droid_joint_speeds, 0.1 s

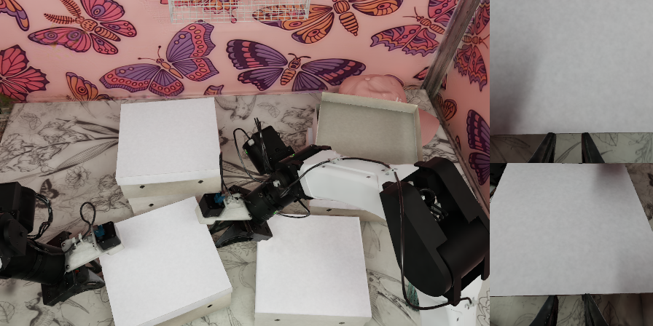R joints 36 115 78 -34 -45 -70, 278 42 91, -23 72 -66, 93 36 7, 27. L joints 9 66 37 -54 29 75, 197 249 92, 20 -48 -86, -93 -38 -1, 27. Camera -117 1 803, 62 -1 -78, 0 -100 1

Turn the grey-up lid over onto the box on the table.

[-0.06, 0.03, 0.00, -0.11, 0.10, -0.09, 0.71, 0.06, 0.05, -0.07, -0.02, -0.09, 0.08, 0.71]
